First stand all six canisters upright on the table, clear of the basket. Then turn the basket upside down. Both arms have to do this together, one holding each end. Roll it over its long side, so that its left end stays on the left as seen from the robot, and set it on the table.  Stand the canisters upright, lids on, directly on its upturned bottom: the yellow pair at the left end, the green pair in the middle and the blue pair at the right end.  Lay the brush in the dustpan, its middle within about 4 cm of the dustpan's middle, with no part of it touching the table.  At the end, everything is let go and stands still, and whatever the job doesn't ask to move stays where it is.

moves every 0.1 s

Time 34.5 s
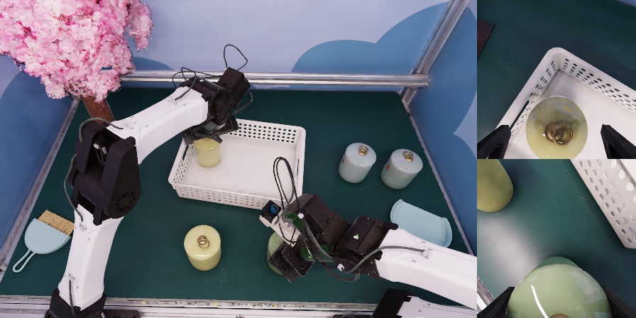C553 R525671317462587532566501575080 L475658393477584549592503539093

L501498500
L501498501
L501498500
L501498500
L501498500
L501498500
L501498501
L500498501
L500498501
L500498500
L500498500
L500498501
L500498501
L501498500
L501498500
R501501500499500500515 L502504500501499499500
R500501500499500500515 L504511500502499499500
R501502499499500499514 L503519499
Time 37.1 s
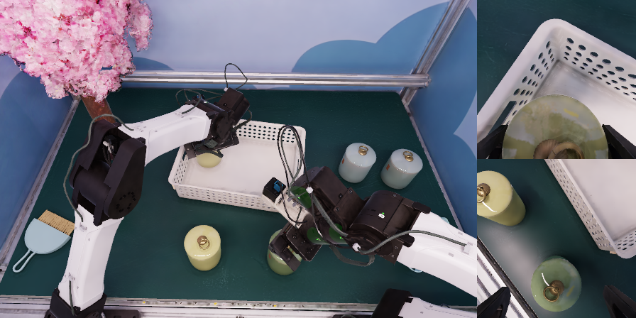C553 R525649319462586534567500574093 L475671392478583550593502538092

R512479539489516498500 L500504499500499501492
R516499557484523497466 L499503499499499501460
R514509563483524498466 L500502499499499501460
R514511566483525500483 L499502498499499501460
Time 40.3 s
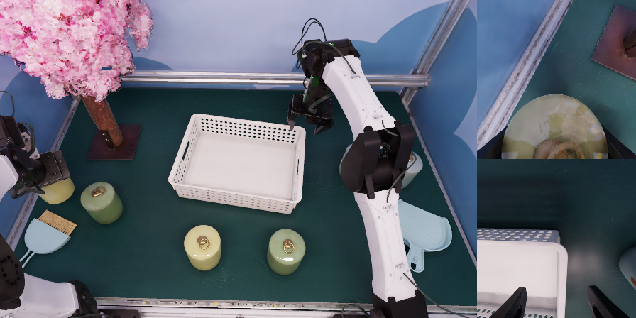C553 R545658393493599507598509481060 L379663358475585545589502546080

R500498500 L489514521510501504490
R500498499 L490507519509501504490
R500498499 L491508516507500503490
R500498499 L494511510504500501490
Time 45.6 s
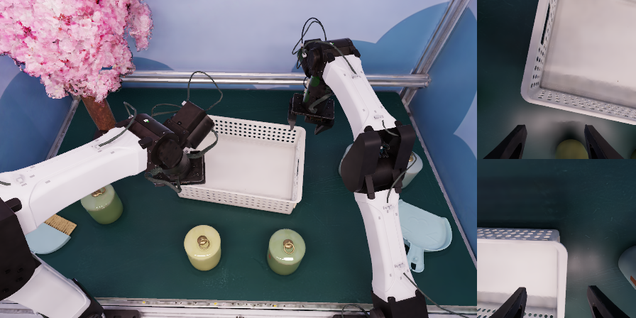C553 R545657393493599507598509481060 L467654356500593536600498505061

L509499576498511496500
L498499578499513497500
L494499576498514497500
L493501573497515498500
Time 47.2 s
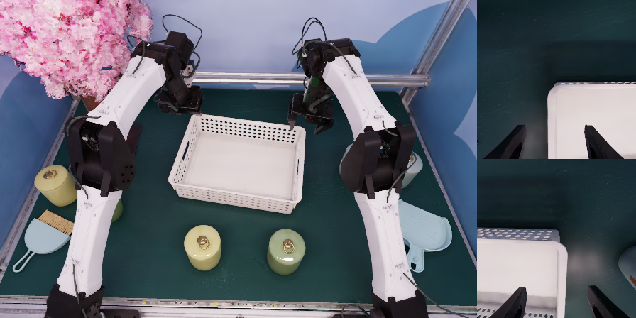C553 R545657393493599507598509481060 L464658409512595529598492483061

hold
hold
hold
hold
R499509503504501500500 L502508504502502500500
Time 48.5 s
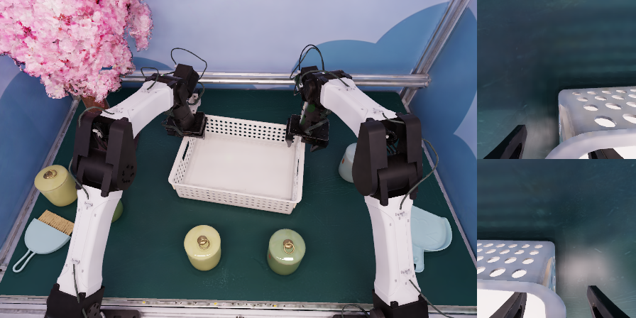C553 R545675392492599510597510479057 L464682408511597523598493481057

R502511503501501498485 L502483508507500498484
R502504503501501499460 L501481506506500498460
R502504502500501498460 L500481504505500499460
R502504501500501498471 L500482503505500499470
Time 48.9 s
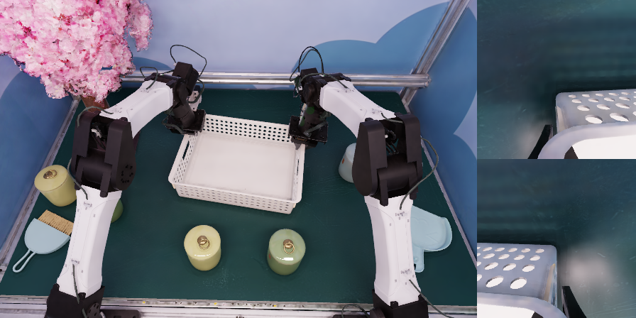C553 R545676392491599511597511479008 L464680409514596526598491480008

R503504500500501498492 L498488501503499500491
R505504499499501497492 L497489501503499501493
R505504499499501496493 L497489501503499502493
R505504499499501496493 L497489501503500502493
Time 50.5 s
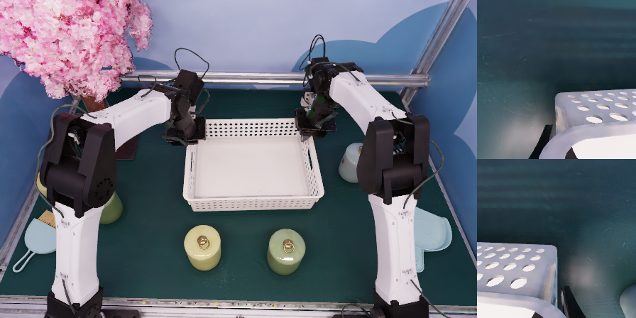C553 R548669395487598512599513502008 L466673393508595531600491502008

R513524499496495496493 L509512486499494501493
R510522498496498496493 L505510493499497502493
R508520498497500497540 L503508497499499502540
R507520498497500497540 L502508497498499502540
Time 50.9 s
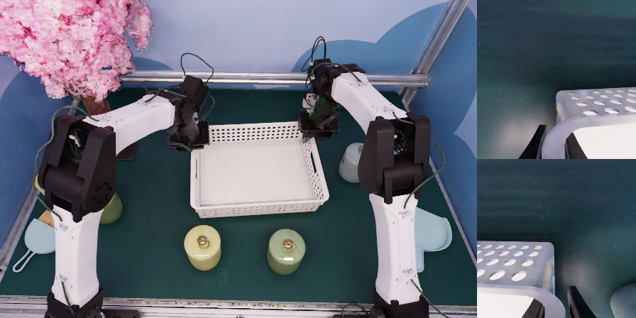C553 R552671394492599512600507504033 L468673391505594533600493505032

R503521497495499499535 L502513493493500501536
R495520497494498504510 L501521490487500499510
R492516496493497506505 L502525488479501497505
R491507497493497507500 L504528487472501496500
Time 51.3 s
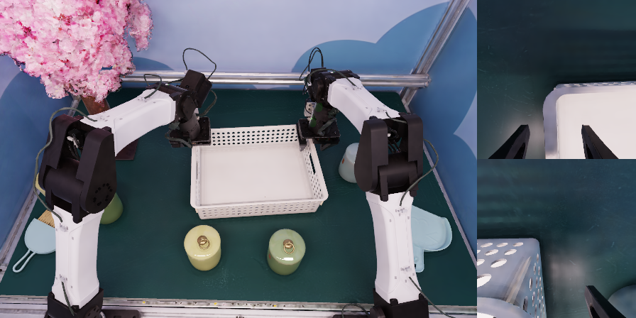C553 R554677393498600505600502502055 L468669391504595531600495504055

R490499499493497507500 L504534485467501496500
R490496498493497507500 L500539479463500496500
R490491496493497508500 L499531477467500496500
R490486494493497508500 L500521478471500496500
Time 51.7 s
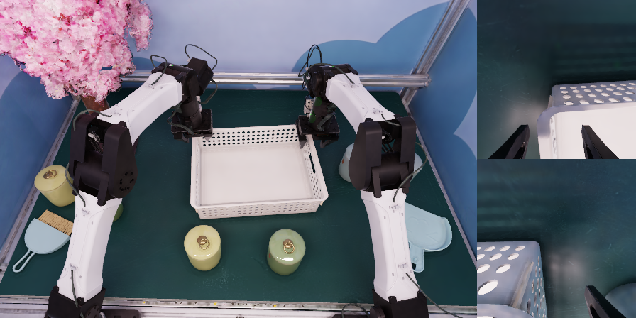C553 R554675394498600502600502502056 L469669394505599514600495503055

R490488496495497508482 L501520480478499496483
R489493497497497508482 L502524483482499496483
R489500494496497508491 L501532482483498497490
R489503495496497508500 L502533485485498497500
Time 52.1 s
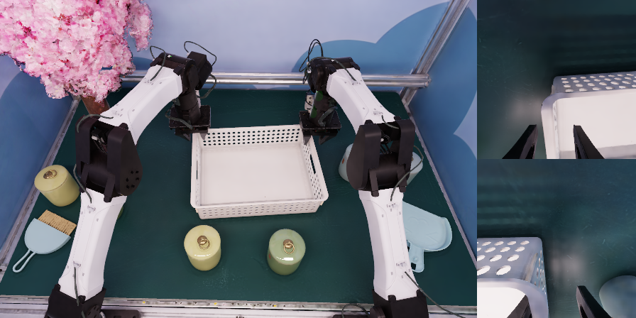C553 R554672394498600501600502502038 L468666392505600509600495502038

R489503497497497508500 L503533489487497497500
R488503498498497509500 L503533491488497496500
R488502499498497509500 L503533491488497496500
R489502499499497508500 L504533491488497496500
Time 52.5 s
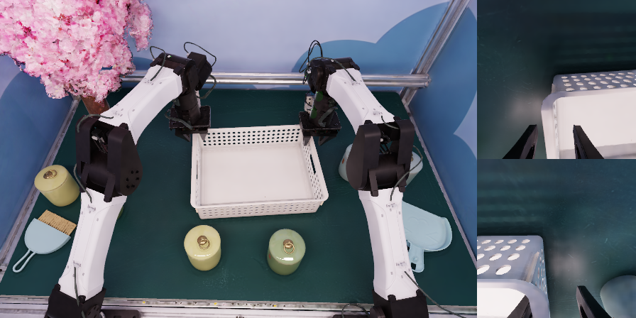C553 R554673394497600499600503503038 L469667392506600507600494502038

R490502499499498507500 L503531491488497497500
R492500499499499506500 L502526492490498498500
R494500500500499504500 L502515495494498499500
R497501500 L502502499
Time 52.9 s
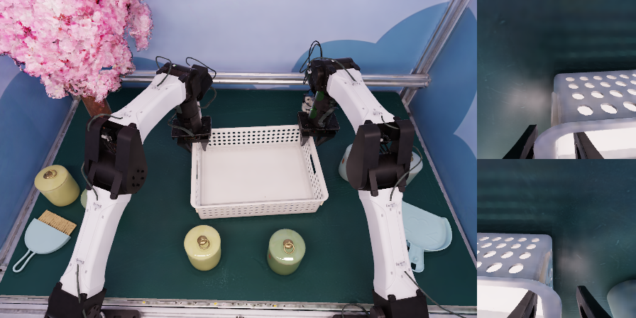C553 R552673394492600498600508504038 L469675389506600497600494505038

L501495501
L501495502
R501498501 L501495502
R501497501 L500496502
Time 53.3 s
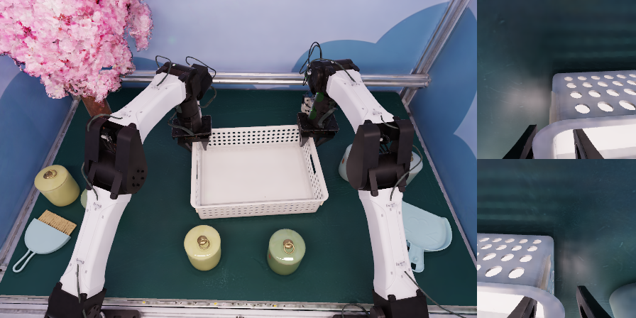C553 R552674394491600498599509505038 L469674389507600497600493506038

R501497501 L500497501
R501497500
R501498501
R500497500
R500498500
R501498500
R501498500
R501497500
R500497500
R500497500
R500497500
R500497500500501500462 L500499500500501500462
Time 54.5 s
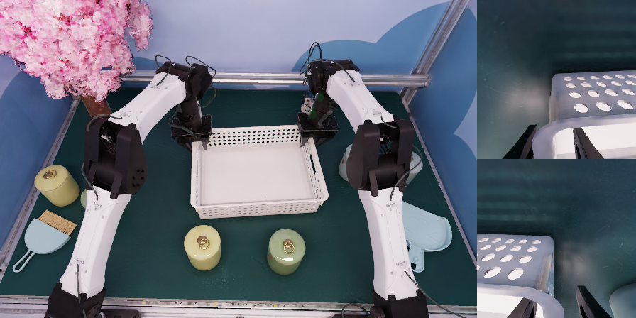C553 R552674394491600498599509505027 L469674389507600497600493505027

R500497500500501500462 L500499500500501499462
R500497500500501500485 L501498500500501499485
R500497500500500499491 L501499500500500499490
R501498501501500498491 L500499499500500500490
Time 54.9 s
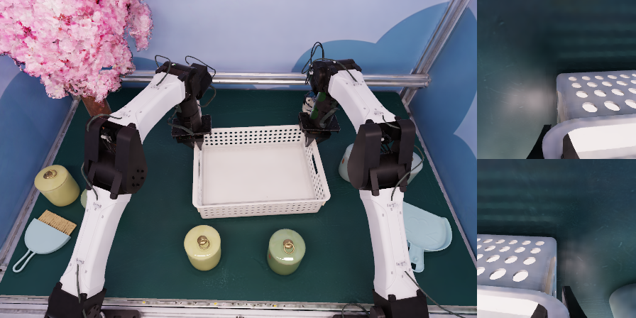C553 R552674394489599498599511504009 L469674389508600497600492505010

R501498501501500498491 L500499500500500500490
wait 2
R501499501
hold
R501489503504500499491 L499489501504500501490
R501479505507500499491 L499479503507500501490
R501461509516501500491 L499461507515500502490
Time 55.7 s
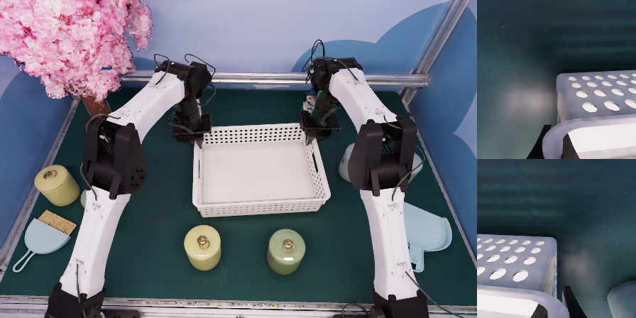C553 R552671394490599501599510504009 L469672390508600500600492504010

R501447512523501501491 L498446510522499503490
R502439515530501502491 L499439514530499503490
R502438522536501502491 L500437520535498503490
R502445526538501502491 L500443526538498503490
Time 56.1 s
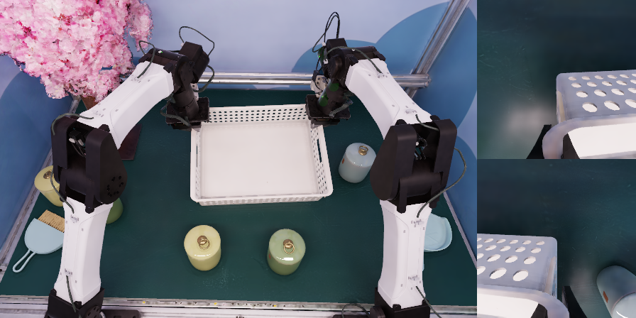C553 R553652394489596526599510505009 L470653391508596525600491501010

R502451532539501502491 L500448532539498504490
R501455538541502502491 L500453538540498503490
R500455541542502502491 L499453543542498502490
R498455544544502502491 L497454546544498501490
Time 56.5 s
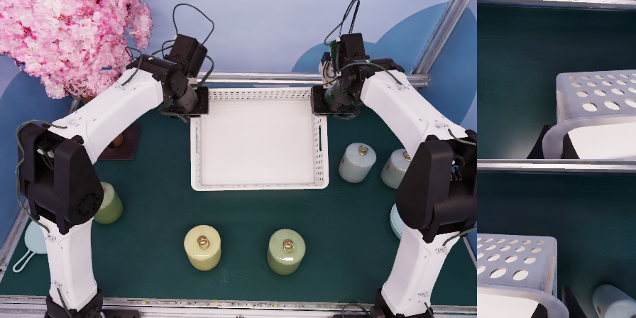C553 R553641398489582556599510506009 L470642397508583555600493496010

R497452546546503502491 L496451548546498500490
R495453546547503502491 L494452548547498500490
R494453546548503502492 L493451549548498499490
R490455543549504502491 L492453545550499499490
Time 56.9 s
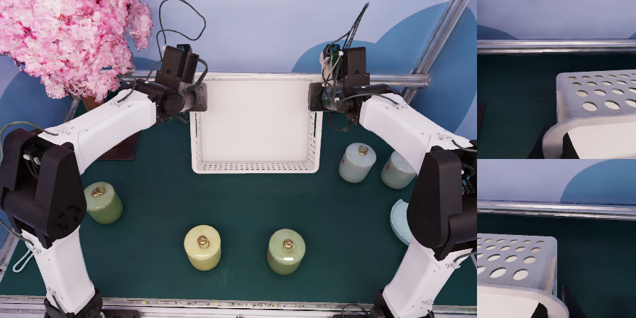C553 R552637406490559580599507507009 L469638407509560579600495492010

R487456539551504502492 L492454542551499498490
R483459531552504503492 L493457534552499498490
R479463526552503503492 L493459528553498498490
R477468517552503504492 L496464518552498498490
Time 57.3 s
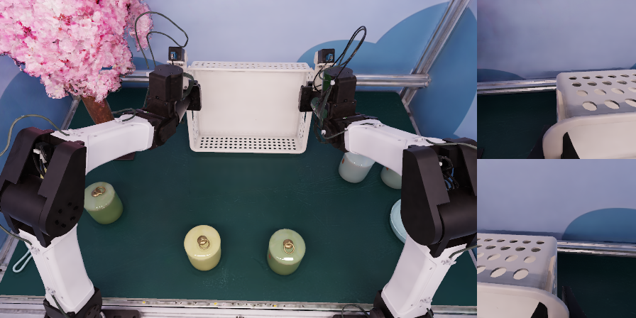C553 R548634414492525596600504507009 L465635417511527596599499489010

R476474508551503503492 L502471510551498497490
R478477495548503502492 L507477497548499497490
R478477485546502501491 L510477487546500497490
R480483481538500500491 L514481481539501498490
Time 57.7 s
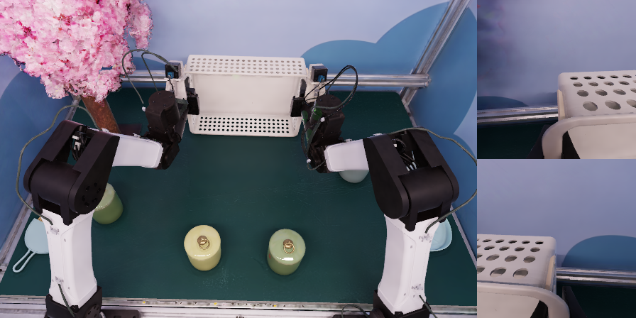C553 R546635417496491599600501504010 L462636421510493599600502491011

R479492481528499500491 L515490480529501499490
R479494483519497500491 L515490482520501500490
R479494485513497499491 L515490483514501500490
R479494486509497499491 L516491485511501500490
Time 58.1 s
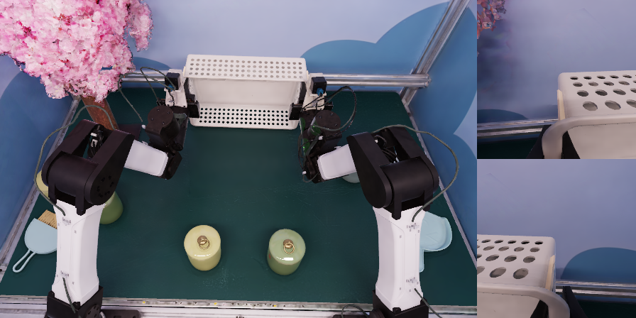C553 R546634415497476597600500503010 L462635419509479597600503491011

R479495487507497499491 L516493486509501499490
R479499488506497499491 L516497487507501499490
R479501489505497499491 L516498488506501499490
R479501489505497499491 L516499488506501499490
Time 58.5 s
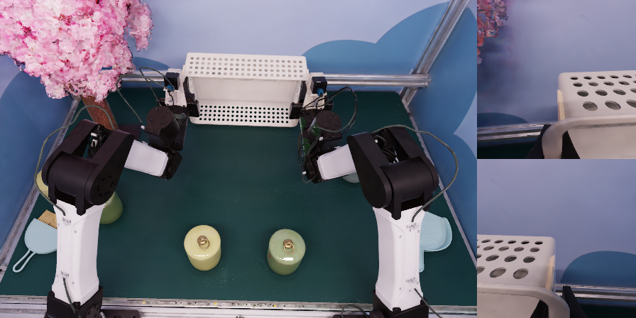C553 R546633415497474597600500503010 L462633419509477597600503491011

R479502489504496499491 L516499488506501499490
R476506486502491497491 L519504485503507501490
R473511483499486495491 L523508481500512503490
R471515480499479494508 L524512478500518504507
R470514480499473492500 L526510477501524506500
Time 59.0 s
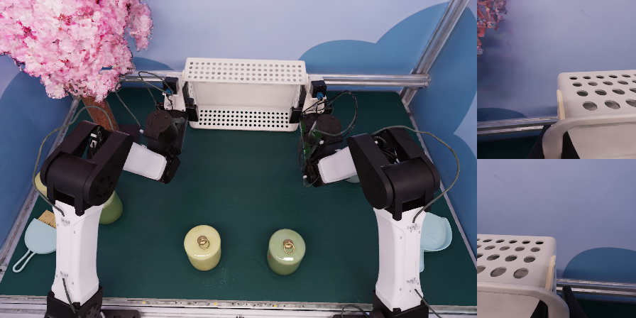C553 R545635413494476597600499506009 L462636417513479597599503488010

R468518481498471492514 L530512479500526507514
R466521482497471491506 L533514480499526508506
R464520478496472491510 L534513476497526508509
R462518473495471489506 L536513472496526509505
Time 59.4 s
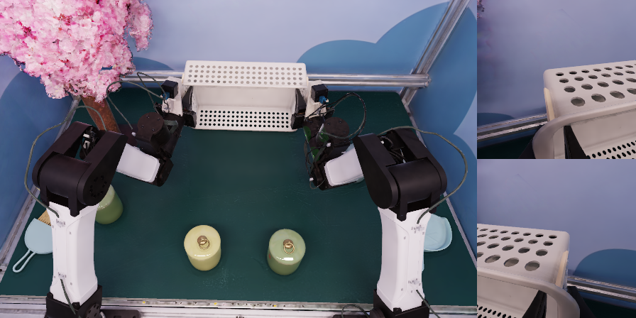C553 R542637410478478595598495521023 L465638414528481594596508473022

R460518469494468489517 L538513467495529510517
R460517467494465488512 L538511466496532509512
R460516465495463489517 L536510465497534508518
R460516463495461490512 L536509464497535507512
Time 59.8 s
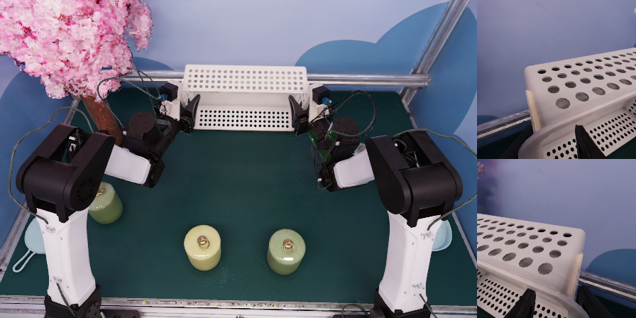C553 R540638407462484591593491537045 L468639410545488589589511456045

R461515461496461491518 L535509461497536507518
R462515458496460491512 L534508459497537506512
R464514455496459492517 L533508456497537505518
R465514453495458493512 L531507454497538504512
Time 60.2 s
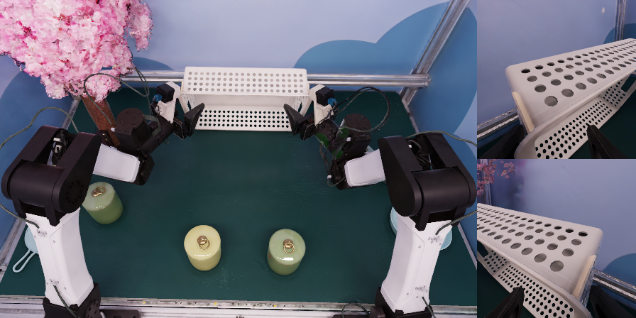C553 R538639403444490582583489555069 L469639405562494578578513439069

R467513450494457495518 L529506452495538503518
R470511448493457496512 L527505451494538502512
R473511445492459498515 L524505448493536500515
R476511443491461499509 L521505446492534499509
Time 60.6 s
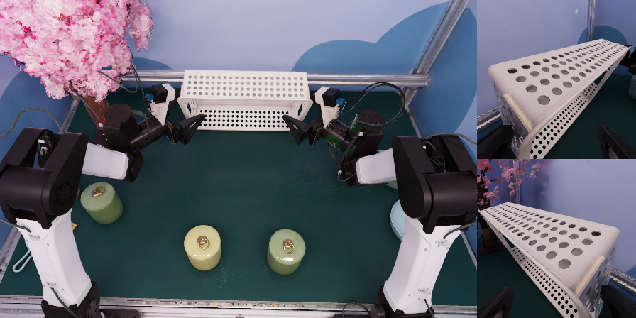C553 R538639397428495569569493572090 L470640399577499563563508423090

R479515438487468500506 L518510441489528499506
R483520434484473500500 L515514438486523499500
R484526432480477498500 L514521437483519501500
R486530435478479496500 L512525440481516503500
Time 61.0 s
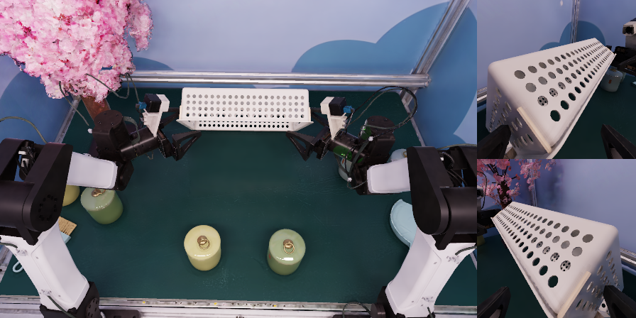C553 R538642385421504562562505578094 L469643387583507555555496417093

R485535438477481492500 L513529443480515507500
R485538439477482490500 L512533445479514510500
R486541441478482488500 L512536448480513512500
R486544443478482488500 L513540449481513513500
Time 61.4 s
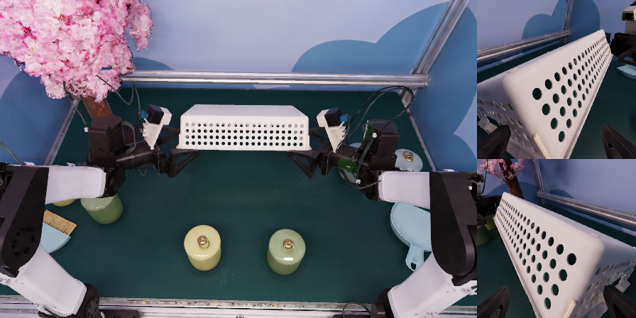C553 R538649374421525555560515579094 L468650375583527548553484417093

R486546447480483488500 L513542453483513513500
R486545451481483489500 L513542456485513513500
R485539458486484491500 L512537463489513511500
R485530465490484493500 L513530469493513509500
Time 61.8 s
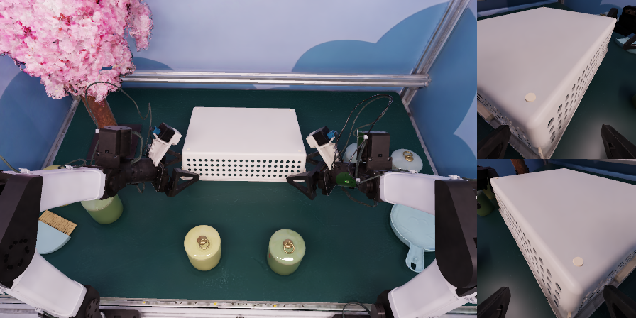C553 R538663364424548544559523577094 L467664365579549537553475419094

R485521473494485497500 L513520476497512505500
R485515478497486500500 L514515482500512503500
R484514482498487502500 L514514486501511501500
R484514483498487504500 L514514488501510500500
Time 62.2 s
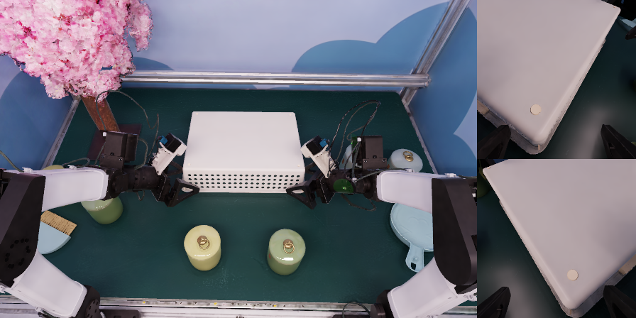C553 R538669360427557538558523578094 L467670361576557531552475419094

R484515484499488505500 L514514490502510498500
R484514484499488506500 L514514490502510498500
R484513484500488506500 L514514490503510497500
R484514483500489507500 L514514489503509496500
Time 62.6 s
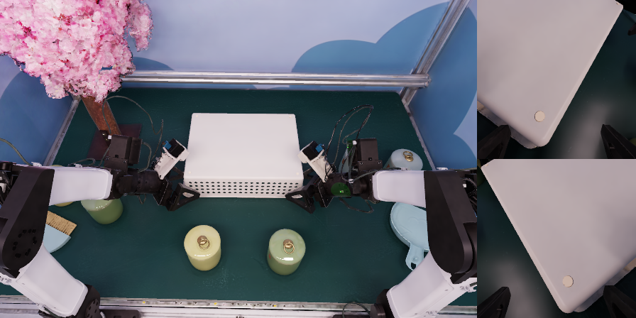C553 R538674360428560536558523578094 L467674361575560529552475418094

R484509484501489508500 L514509489503509495500
R483508482499489508500 L514509488502509495500
R483508480497489508500 L514508486501509495500
R483507479497489508500 L514508486500508495500
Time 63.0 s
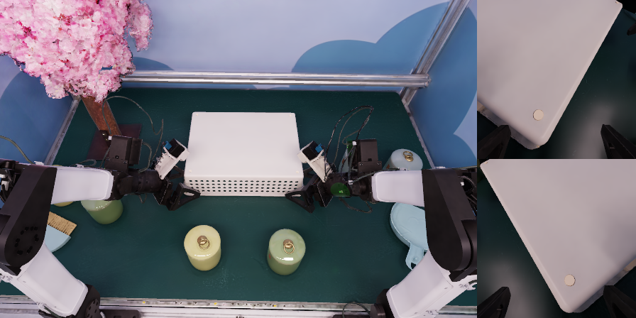C553 R538674361428559537558521579094 L467675362575559531552477418094

R483507479497489508500 L514508485500508495500
R483507479496489508500 L514508485499508495500
R483507479495490509500 L514507485499509495500
R484506478494490509500 L514507484499509495500
